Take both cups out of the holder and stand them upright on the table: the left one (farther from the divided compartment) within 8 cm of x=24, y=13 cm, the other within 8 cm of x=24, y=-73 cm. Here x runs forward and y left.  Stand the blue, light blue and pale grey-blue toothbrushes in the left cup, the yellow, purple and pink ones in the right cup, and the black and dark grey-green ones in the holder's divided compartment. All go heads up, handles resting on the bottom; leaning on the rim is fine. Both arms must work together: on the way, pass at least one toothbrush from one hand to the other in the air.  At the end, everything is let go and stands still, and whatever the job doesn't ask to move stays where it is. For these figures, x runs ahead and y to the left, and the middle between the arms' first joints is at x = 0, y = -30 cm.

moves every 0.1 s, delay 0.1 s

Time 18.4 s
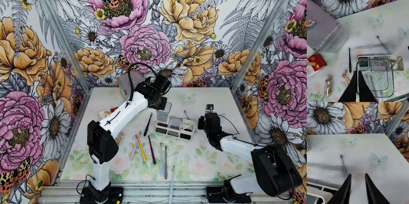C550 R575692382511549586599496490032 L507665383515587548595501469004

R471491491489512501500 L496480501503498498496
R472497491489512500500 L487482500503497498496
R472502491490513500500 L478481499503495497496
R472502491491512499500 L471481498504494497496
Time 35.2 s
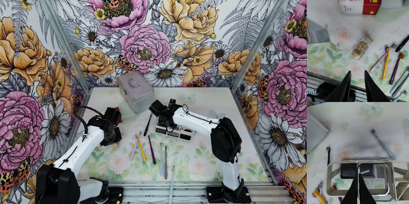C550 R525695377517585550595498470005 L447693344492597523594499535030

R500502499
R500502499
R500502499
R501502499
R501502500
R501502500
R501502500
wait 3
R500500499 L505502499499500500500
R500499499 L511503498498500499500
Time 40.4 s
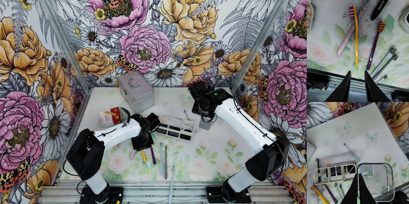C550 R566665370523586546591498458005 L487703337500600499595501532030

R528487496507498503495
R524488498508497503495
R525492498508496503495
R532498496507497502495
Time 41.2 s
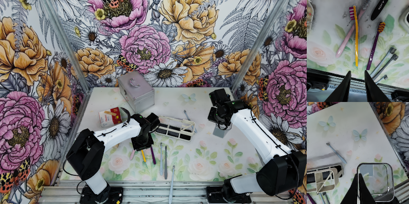C550 R587675365525588541589496455005 L487703337500600499595501532030

R522493501509496502495
R520492504510495502495
R522494505511495501495
R530500502510496501495
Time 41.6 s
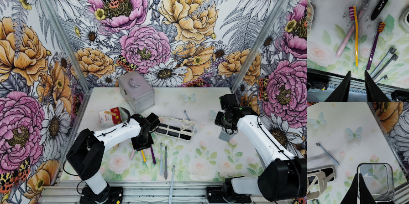C550 R598682362524589540589496454005 L487703337500600499595501532030

R522493504510496500495
R520491507511495500495
R523493508511494499495
R530498505511495499495
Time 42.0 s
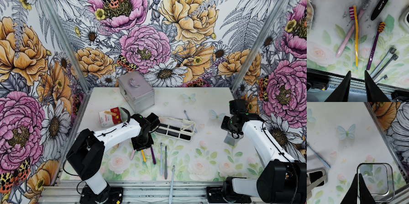C550 R606688359524589539588497453005 L487703337500600499595501532030

R522493506510495499495
R516492509511494498495
R513491512512494498495
R514495511511495498495
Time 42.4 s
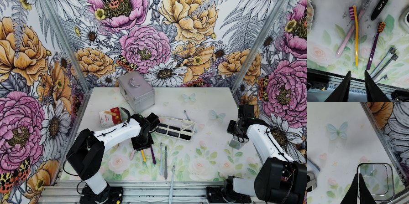C550 R614694357523590538588497453005 L487703337500600499595501532030

R513492510511496497495
R508490513511495497495
R505491514510495497495
R504491514510496498495
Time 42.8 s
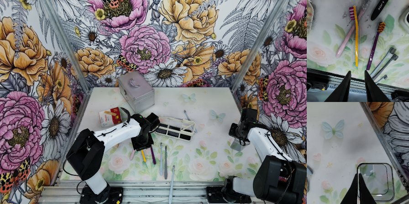C550 R617698356524589539588497453005 L487703337500600499595501532030

R504492512509497498495
R503494509507497499495
R501496507506497499495
R500499505505497499495
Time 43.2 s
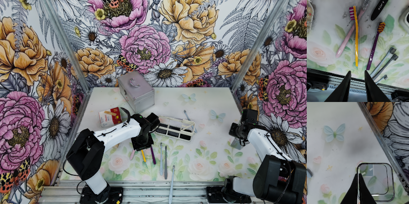C550 R619698358524587543589498454005 L487703337500600499595501532030

R499502504504497500495
R499502502503498500495
R498501500
R498501499
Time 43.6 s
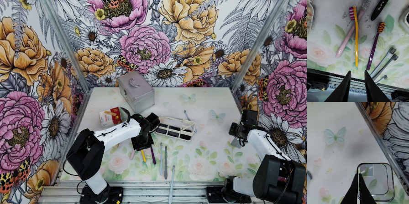C550 R619698360526585547589498454005 L487703337500600499595501532030

R497501498
R497501498
R497501498
R497501498
R497501498
R497501498500498501527 L500503500
R497501498500498501527 L499507500
R498496499500498501519 L497516501500502500500
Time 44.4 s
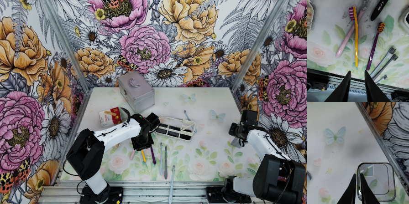C550 R619700359525586545589498454021 L487703337500600499595500532030

R499484504503498500500 L495524501
R501472506504498499500 L493534500499503501500
R501462507505498499500 L495539500500503501500
R502453508506499499500 L498534500501503500500
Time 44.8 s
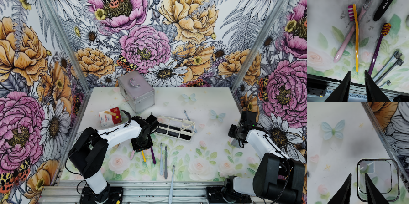C550 R618701358523588542589498455031 L486710338499600499595501531030

R502453506506499499500 L500526501
R501457503505499499500 L501519502
R500466501504499499500 L500514500
R500470501504499499500 L498512498
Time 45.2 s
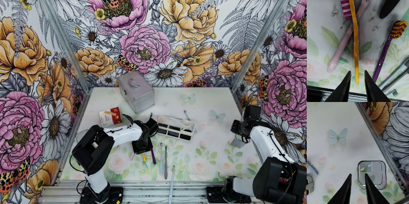C550 R619692359523587544589499455031 L486718338500600500596500529030

R500471502504499499500 L497510497
R501470503505499499500 L497509496
R501469504506499498500 L496509495
R501470504506499498500 L495509494
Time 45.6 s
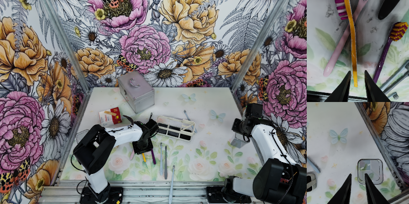C550 R618689359523588543589499455031 L486719339501600501596499529030

R501470504506499498500 L495509494
R501470505506499498500 L495509494
R501473504506499498500 L495508494
R501476504506499498500 L495506494
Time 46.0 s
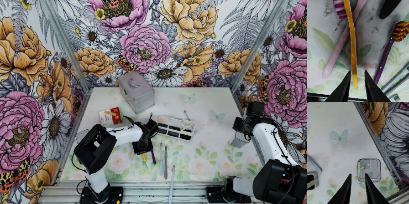C550 R618686359523588542589499455031 L486720339501600501596499529030

R501479504506499498500 L495506494
R501479505506499498500 L495505494
R501478505506499498500 L495505494
R501478505506499498500 L496504495
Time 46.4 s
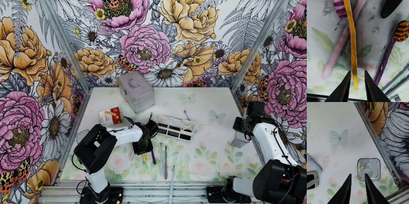C550 R618685358523588542589499455031 L486721339501600501596499529030

R501481505506499498500 L497503496
R501488503504499499500 L499501498
R500496501
hold
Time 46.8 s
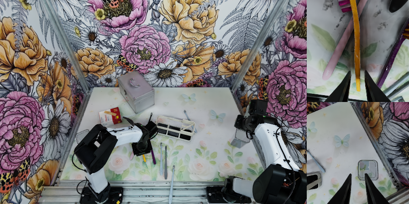C550 R619680360524585547590499456031 L485722338500600500596500529030

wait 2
L500501500
L500502500
L500502500
hold
L500502500499500500469
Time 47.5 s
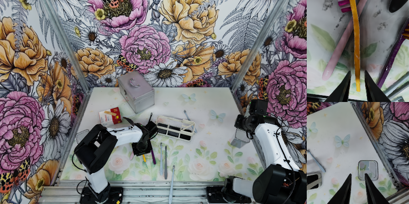C550 R619680360523585547590500456031 L485722338500600500596500529030

L500502500499500500469
L499502499499500500488
L499502499499500500492
L499501499499500500492
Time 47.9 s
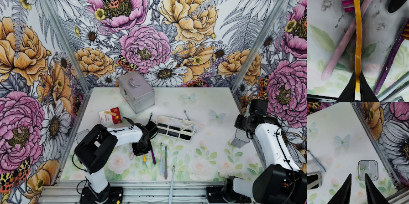C550 R619680360523585547590500456031 L485722338500600500596500528008

L499501499499500500492
L499498499
L499494499
L501485499500500499492
L503476498500501497492
L510467497502503492492
L517460497505506486492
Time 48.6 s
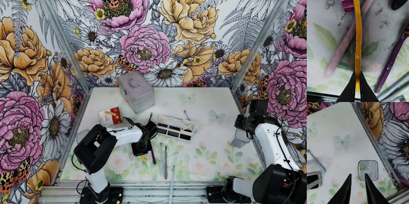C550 R619680360523585547590500456031 L485721337499600499596501528008

L525458495506509480492
L529461492506511477492
L530466488506512476492
L532468488506513475492
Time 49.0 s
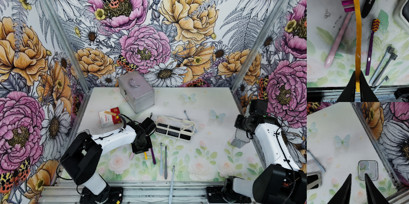C550 R619680360523585547590500456031 L489710337516599506596484521008

R495500499500499501513 L535468489506514474492
R489499498500497503513 L539467491507515472492
R475497494500493508507 L541469492507516472492
R462495490499490512500 L543470493508516471492
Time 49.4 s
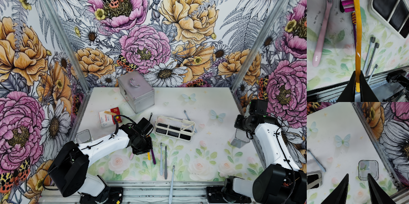C550 R618680359522586547590501457043 L495703334535593508593464510008

R466493491500491510500 L536475495506513477492
R461491490500490511500 L535476496506513478492
R458492488499489513500 L536476498507513478492
R457494487499489514500 L534477497507513479492
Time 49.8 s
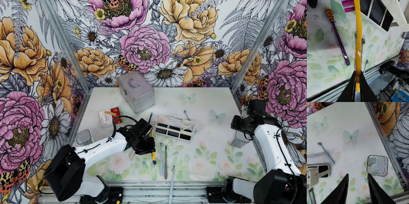C550 R609679358509587548593509465043 L502700333551585507586448500008

R454493486499488515500 L536476497507513478492
R451493485499488516500 L538474497507514476492
R453493485499489515500 L536475497507514477492
R452492485499488516500 L537477497507514477492
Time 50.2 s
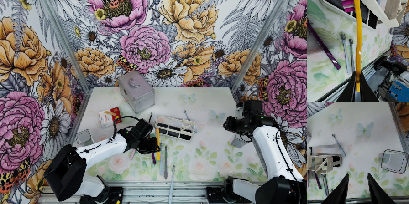C550 R596677355492588547595521477043 L509698333564577505577436491008

R452491484498488517500 L539478497508514476492
R455492485498489516500 L537479497507513477492
R453491485498489516500 L537477497508514476492
R452490484499488516500 L538474498509514475492
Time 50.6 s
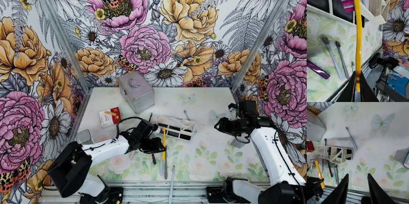C550 R583675352474586544593534487043 L516697332575566502565426483008

R455491484499489515500 L536474497509514476492
R455491484498488516500 L537473496509514476492
R453493483498488517500 L537472496509514475492
R456494484497489516500 L535472496508513476492
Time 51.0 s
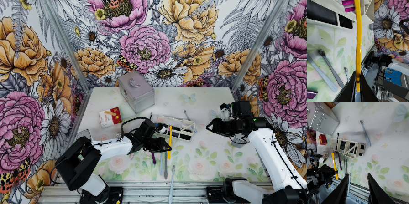C550 R570673349458582540589546498043 L524696333584554498551418474008

R454498486498489515500 L536471495508514474492
R453501488498489515500 L538469496509515471492
R464503491499492512500 L531470494509514475492
R469507497499495510500 L530469494509514475492
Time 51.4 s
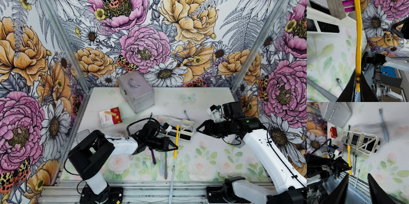C550 R557672346444576532582557507043 L533696334592539492535412468008

R472512502500497507500 L529465494510514475492
R475513502500498505500 L525468494509512478492
R479515504499499504500 L519468494508510483492
R484514506 L514465494508508485492
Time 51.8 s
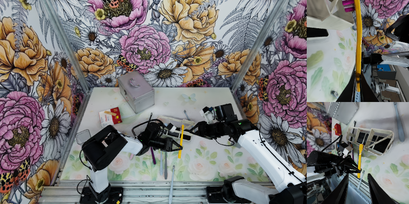C550 R549674346438573530578562510043 L538696334595527487521409464008

R486515506 L512467495507507488492
R488514504 L510473494506507490492
R491512504 L509476493505507491492
R492512503 L508477493505506492492
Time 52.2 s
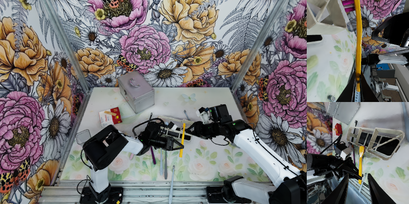C550 R546677347437572529576564509043 L539693334596523486516409461008

R493512503 L507481495505505493492
R493513502 L504487497503503495492
R493513501 L502492499502502497492
R495511500 L500496500
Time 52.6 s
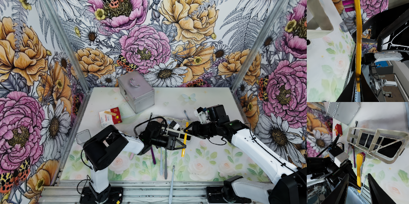C550 R544679349436571529576564509043 L541688333597517482508410457008

R497509499 L500499500
R498507499
R499507498
R499508498
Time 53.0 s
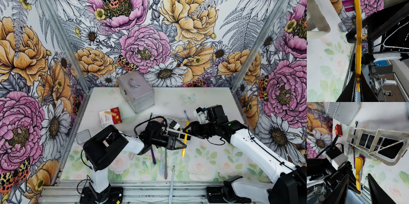C550 R543680349436571530576564509043 L542687333597516481507410457008

R499507498
R499504499500500499460
R499502500501500500460
R500500500501500500478
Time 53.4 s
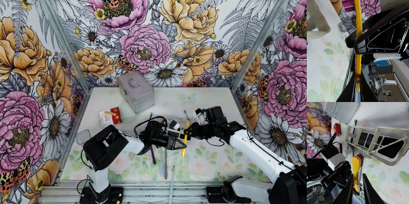C550 R542681349437572529576564509016 L542687333597517481507410457008

R501501500500500499491
R501500500500500499491
R502500500500500499491
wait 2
L500500501501499500526
L500500501501499500526
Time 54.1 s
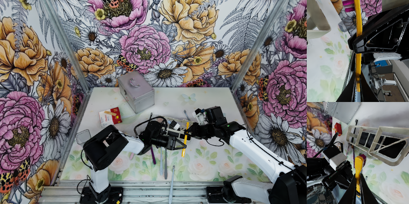C550 R542681349436571529576564510010 L542688333597517481507410457011

L500499501501499500520
hold
R499498499
R498498499
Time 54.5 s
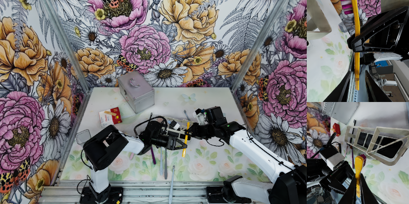C550 R543682349438573530578562509010 L542688333597517482508410457032

R498498500 L494498500
R498497500 L488498501
R500495499 L476498503499500502500
R503493498 L465501503498500504500
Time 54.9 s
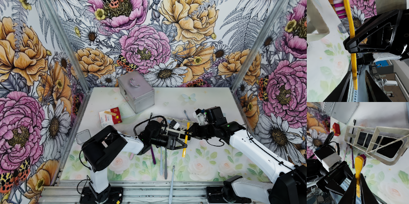C550 R543682348438573530578562509010 L541686333597516483507411455032

R511488498502502499491 L462505504496499509500
R519483499504504498491 L465510500495498514500
R530480501507508494491 L474518495493497520491
R537480504509511490491 L479525493491496525491
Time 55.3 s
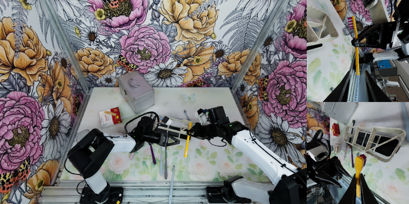C550 R546680348439573531578562508010 L531683336597522487513413453031

R543484507509513486491 L483529496490493529494
R546488509509515483491 L484528498491491530500
R549490510510516482491 L483528498491490531500
R551490510510517481491 L482529495491490531500
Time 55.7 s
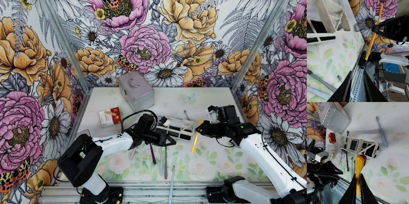C550 R558675350452576544586552503010 L527686337590542493536416459025

R552488510511518481491 L481529496491490532500
R551486511511518481491 L479527496492490532500
R552486511512518481491 L479525496492490531500
R552485512512518481491 L478526495492489532500
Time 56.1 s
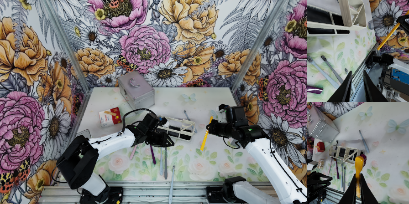C550 R571673353473577557593537493010 L524690337577564499560427466025

R553484512512518481491 L477529495491489532500
R552483513513518481491 L476531495490488533500
R553482514514518481491 L475532495490487534500
R552482514514518481491 L474530494490487534500
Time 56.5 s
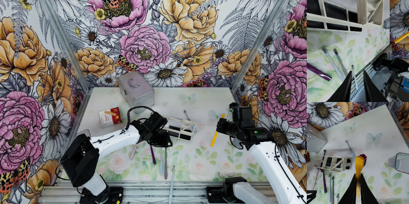C550 R586670355496575566596522481010 L522693337559581503578444473025

R550484513513518481491 L474527494491487532500
R545487511512516483491 L473525494491488530500
R539487510511514485491 L474523494492489527500
R534487508510512488491 L476521493492490524500
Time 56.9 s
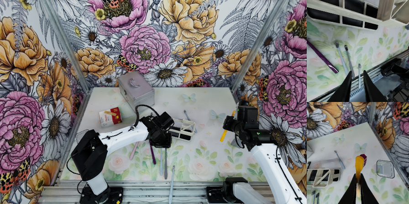C550 R599667358518567572595508469010 L519697337538593504591464482025

R528486508510511489491 L478519492493491522500
R524488506509509491491 L479517492494492520500
R520490505508508492491 L481515493494493518500
R519491504507508494491 L482514493494494516500
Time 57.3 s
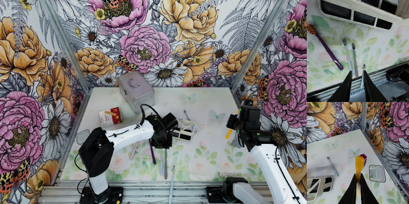C550 R605665360529561574593502462010 L516699337524597504596477488025

R517491504507507494491 L483513494494494515500
R514492503506506496491 L482514493494493518500
R510495502505505497491 L481516493494492521500
R508495501504504498491 L480516492494493521500
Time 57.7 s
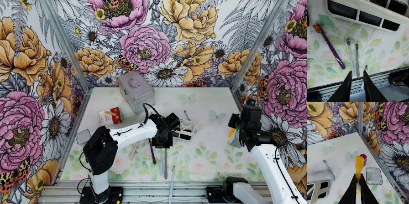C550 R608664361533558574591500459010 L516700338516599504598484492025

R507496501504504498491 L480514492495494517500
R507497500504504498491 L480511492495495514500
R507497500504504498491 L483509492496496511500
R506496500503503499491 L485508493496497510500
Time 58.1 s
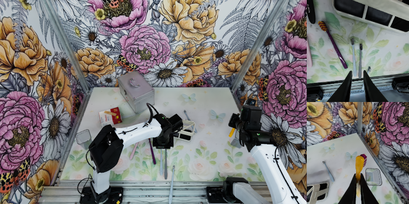C550 R609664361535557575591499458010 L514701337508600503600493495025

R504495501503502499491 L486509493496497509500
R502496501 L488508494496498508500
R500498500 L491505495497498505500
L495502497498499503500
